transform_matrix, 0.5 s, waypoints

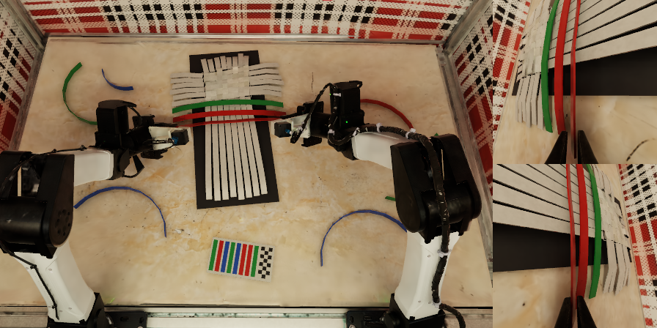R 481 -100 32, 47 69 -56, 76 1 65, 8. L 458 182 27, 60 -57 -57, -75 -13 -65, 9. Camera -2 8 859, 40 -1 -92, -1 -100 1
right matrix: -0.452 0.760 0.467 0.481 0.725 0.008 0.688 -0.100 0.519 0.649 -0.555 0.032; gripper: 0.008
left matrix: -0.293 -0.747 0.597 0.458 -0.813 -0.134 -0.567 0.182 0.504 -0.651 -0.568 0.027; gripper: 0.009

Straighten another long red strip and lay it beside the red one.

right matrix: -0.439 0.765 0.471 0.484 0.735 0.005 0.678 -0.103 0.516 0.644 -0.565 0.032; gripper: 0.026
left matrix: -0.296 -0.752 0.590 0.458 -0.809 -0.131 -0.573 0.183 0.508 -0.646 -0.570 0.029; gripper: 0.026
